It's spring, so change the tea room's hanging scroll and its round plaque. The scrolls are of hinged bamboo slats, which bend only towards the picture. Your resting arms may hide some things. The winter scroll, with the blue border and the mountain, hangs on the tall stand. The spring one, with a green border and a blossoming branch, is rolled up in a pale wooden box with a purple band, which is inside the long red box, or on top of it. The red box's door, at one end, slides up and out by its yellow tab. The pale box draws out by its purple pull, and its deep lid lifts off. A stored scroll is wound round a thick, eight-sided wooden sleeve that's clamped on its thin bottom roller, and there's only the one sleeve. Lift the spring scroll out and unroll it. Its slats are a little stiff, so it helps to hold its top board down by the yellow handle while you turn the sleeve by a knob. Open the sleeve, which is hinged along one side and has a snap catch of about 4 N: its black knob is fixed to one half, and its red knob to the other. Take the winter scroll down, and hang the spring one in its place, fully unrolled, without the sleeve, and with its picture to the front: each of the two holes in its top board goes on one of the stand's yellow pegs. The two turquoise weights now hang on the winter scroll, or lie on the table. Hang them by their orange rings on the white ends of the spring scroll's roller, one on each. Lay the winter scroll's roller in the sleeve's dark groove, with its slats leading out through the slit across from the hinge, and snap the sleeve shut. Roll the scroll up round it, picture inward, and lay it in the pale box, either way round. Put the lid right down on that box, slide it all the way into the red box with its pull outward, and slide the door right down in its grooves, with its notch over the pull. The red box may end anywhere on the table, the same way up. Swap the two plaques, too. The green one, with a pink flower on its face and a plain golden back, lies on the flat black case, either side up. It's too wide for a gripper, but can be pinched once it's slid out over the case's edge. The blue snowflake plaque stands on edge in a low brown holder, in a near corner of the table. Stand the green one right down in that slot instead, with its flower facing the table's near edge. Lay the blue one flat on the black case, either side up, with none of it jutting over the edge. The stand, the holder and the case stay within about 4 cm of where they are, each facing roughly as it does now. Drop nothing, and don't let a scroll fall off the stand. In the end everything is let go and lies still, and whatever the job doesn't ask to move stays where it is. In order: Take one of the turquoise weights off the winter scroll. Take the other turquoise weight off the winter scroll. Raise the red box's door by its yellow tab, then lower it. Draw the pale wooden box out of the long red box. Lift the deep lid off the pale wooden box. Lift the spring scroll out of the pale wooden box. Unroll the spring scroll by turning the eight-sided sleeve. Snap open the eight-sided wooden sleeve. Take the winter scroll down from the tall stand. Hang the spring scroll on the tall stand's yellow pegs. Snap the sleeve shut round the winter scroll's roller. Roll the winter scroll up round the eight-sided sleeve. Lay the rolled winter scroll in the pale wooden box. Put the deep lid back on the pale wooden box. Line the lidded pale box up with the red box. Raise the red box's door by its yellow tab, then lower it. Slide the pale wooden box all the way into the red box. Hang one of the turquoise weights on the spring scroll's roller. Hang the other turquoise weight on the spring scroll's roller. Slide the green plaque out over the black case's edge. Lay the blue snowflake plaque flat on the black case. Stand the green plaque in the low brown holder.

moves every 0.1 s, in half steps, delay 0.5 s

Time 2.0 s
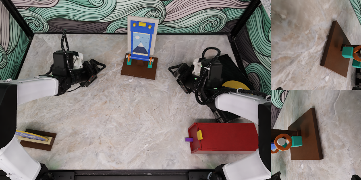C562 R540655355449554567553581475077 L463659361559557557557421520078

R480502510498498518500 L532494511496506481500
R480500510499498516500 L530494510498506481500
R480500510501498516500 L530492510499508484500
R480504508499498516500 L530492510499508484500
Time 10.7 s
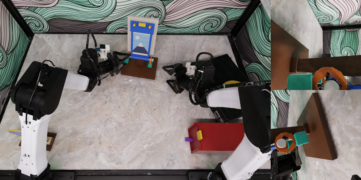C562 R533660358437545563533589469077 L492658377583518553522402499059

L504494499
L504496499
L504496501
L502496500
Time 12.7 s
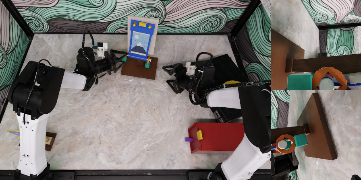C562 R533660358437545563533589469077 L489655377584515552519402496059

L489508502
L492510500
L496510499
L500510498
L500508498
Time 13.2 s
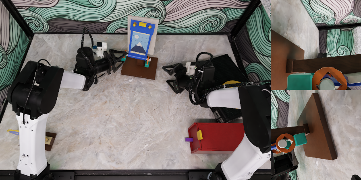C562 R533660358437545563533589469077 L489655378584515552519402496059

L500508498
L500508498
L500506498
hold
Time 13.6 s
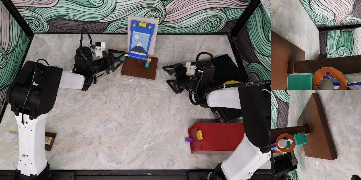C562 R533660358437545563533589469077 L488655378584515553520402496059

hold
hold
hold
hold
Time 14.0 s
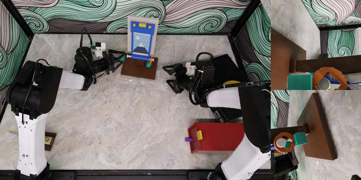C562 R533660358437545563533589469077 L488656378583516553521402497059

hold
hold
hold
hold
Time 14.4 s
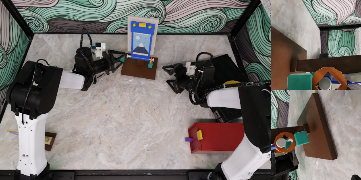C562 R533660358437545563533589469077 L488656378583516553521402497059

hold
hold
hold
hold
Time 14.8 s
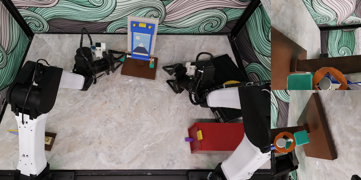C562 R533660358437545563533589469077 L488656378583516553521402497059

hold
hold
hold
hold
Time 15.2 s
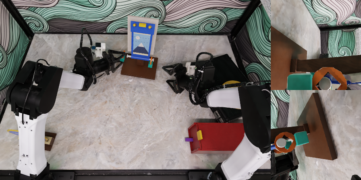C562 R533660358437545563533589469077 L487656378583516553521402497059

hold
hold
hold
hold
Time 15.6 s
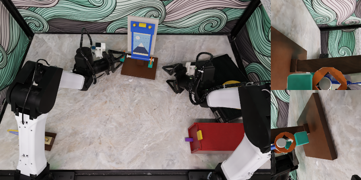C562 R533660358437545563533589469077 L487656378583516553521402497059

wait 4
R487482522509506506500 L481508502502502509490
R476464544518510514500 L463516502505502515490
R472454555521512519500 L454520503504502519490
R465470558526518524500 L454518503506502530490
R463492549529522529500 L465516501510506541490
R461512541528520530500 L474514499512508550490
R464512537532520533500 L473514504513506554490
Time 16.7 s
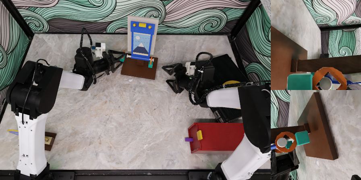C562 R532658358436544564532590470077 L487657378583517553522403497059

R476500538532516531500 L469514512514504558490
R482488537533514529500 L467516513512504558490
R484484536531510527500 L465516511512504560490
R485494532528508524500 L465518509512504560490
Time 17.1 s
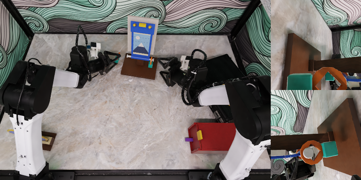C562 R525654365436529572522596481077 L480660378580528553536407494059

R492504519517504518500 L468516508512502560490
R501508506510504512500 L469514510512502560490
R506506499502504509500 L471510510512504560490
R506510499501502506500 L476506509514506560490
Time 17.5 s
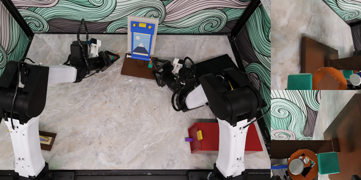C562 R519658371438510578509599495077 L476662379571546554561422486059

R506510499499502506460 L474504509514504560490
R506510499499502504460 L474502509514504560490
R506512501499502504460 L473500513514504560490
R506514501498502502460 L474496515514504560490
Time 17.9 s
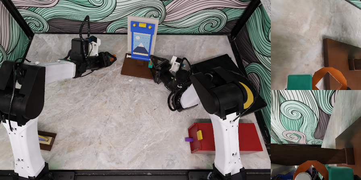C562 R517657373439500579504600502077 L472665380558559556578440483059

R504510501498502502460 L481504512513502556490
L488514508510502549490
L493522503508502540490
L493526505504500527490
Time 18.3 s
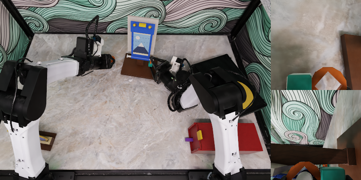C562 R517657373439499579502600503059 L468668381541570559591465478059

L491530504501498516490
L491536504498498510490
L495542503496500507490
L498548502497500505490
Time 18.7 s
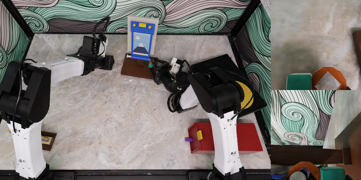C562 R518658373440499580501600502059 L467669382523574564596492473059

L498548500495500505490
L498542498495500503490
L498538498495500503490
L497536495495500503490
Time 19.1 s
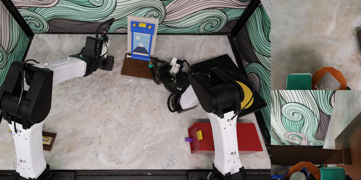C562 R518658373440499580501600502059 L466669383519573565596498474059

L497536495493500505490
L497538493493500505520
L497532495493500503520
L498520498496500501518
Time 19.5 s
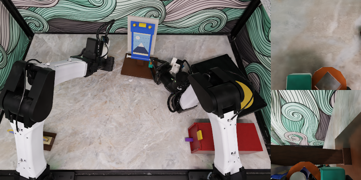C562 R518658373440499580501600502059 L466670383519573566596499474059

L500506500
hold
hold
hold
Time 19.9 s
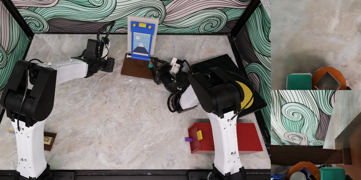C562 R518658373440499580501600502059 L466674383518574564596499473077

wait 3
R502512498497500487490
R507524495493500476490
R507500495491498465490
R508476493486498460490
R508476491486498468490
R508480493492498480490
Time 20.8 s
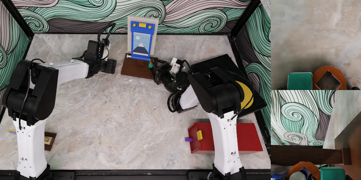C562 R518659373440500580502600502059 L466675383518575564596500473077

R506500493494498489490
R504496493497498493490
R503488495
R503482495
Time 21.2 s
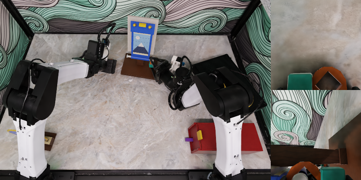C562 R518655374440511579516599498059 L466675383518575564596500473077

R503476495
R503474496506498499490
R503474496506498499490
R503478496506498499490
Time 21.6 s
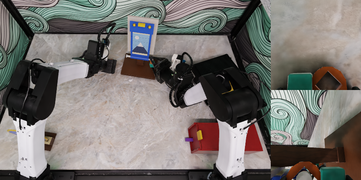C562 R518657373441518579520598494059 L466675383518575564596500473077

R501490496
R498494498
R498494498
R498494500
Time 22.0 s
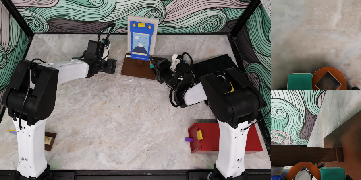C562 R519656373441517579521598495059 L466675383518575564596500473077

R498494500
R498494500
R498494500
R498494500
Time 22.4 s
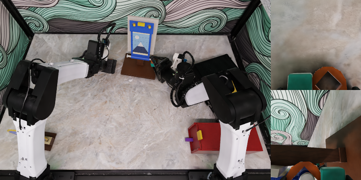C562 R519655373441517579522597495059 L466675383518575564596500473077

R498494500
R500494502
R500496500
R500496500
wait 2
R504498501
R510498500
